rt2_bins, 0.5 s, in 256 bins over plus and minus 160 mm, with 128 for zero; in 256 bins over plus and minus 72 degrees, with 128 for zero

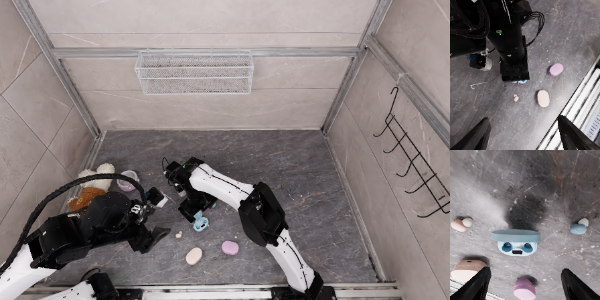R 262 28 78, -6 -6 -100, 71 -70 0, 76. L 152 126 257, 45 -53 -72, -76 -65 0, 75. Camera -122 -53 891, 64 -1 -77, -1 -100 0

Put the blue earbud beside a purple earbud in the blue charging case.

0 152 95 109 160 97 120 83 128 128 128 128 128 128 49
